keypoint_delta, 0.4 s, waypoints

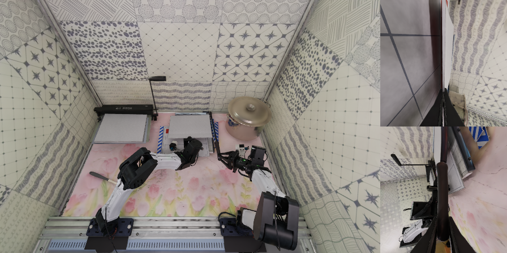R 168 744 412, -79 34 51, 24 94 -26, 22. L 7 807 572, -1 32 95, -4 -95 32, 2. Camera 888, 1 77 64, 100 -1 0

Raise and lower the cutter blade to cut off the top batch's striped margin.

R498568484497491496498484510 L500500500500504499500495501
